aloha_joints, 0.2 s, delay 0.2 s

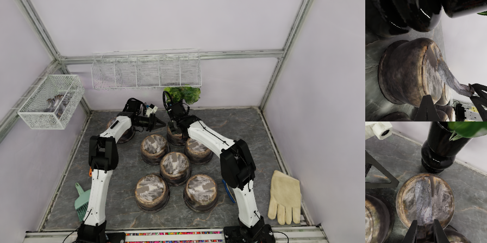R joints 34 119 104 -34 18 4, 486 -34 162, 69 10 -71, 32 -93 18, 22. L joints -12 147 128 -37 62 -21, 538 48 98, 7 -92 -38, -23 -39 89, 0. Camera -135 -46 893, 66 -1 -76, -5 -100 -2
[-0.205, 2.569, 2.227, -0.652, 1.081, -0.359, 0.00, 0.596, 2.069, 1.810, -0.586, 0.309, 0.070, 0.24]

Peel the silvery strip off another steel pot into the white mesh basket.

[-0.133, 2.258, 1.803, -0.334, 1.102, -0.405, 0.82, 0.573, 1.820, 1.573, -0.467, 0.068, -0.044, 0.13]
